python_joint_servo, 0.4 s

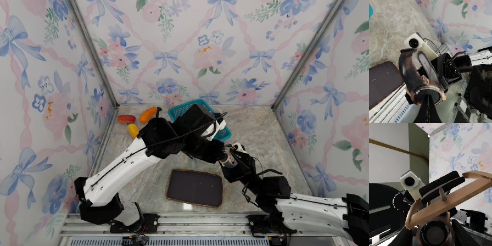R joints 60 57 16 77 -3 109, 143 -44 377, 37 71 60, -1 64 -77, 50. L joints -59 85 113 -72 19 -35, 134 -24 392, 8 -75 -65, -56 -57 59, 0. Camera -125 106 871, 63 -2 -77, 0 -100 2
right.servo_j([1.045, 0.995, 0.286, 1.353, -0.044, 1.905])
right.gripper.move(0.050)
left.servo_j([-1.028, 1.478, 1.969, -1.259, 0.327, -0.608])
left.gripper.move(0.000)

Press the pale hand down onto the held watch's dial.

right.servo_j([1.046, 0.994, 0.286, 1.354, -0.044, 1.903])
right.gripper.move(0.045)
left.servo_j([-1.037, 1.485, 1.958, -1.241, 0.315, -0.615])
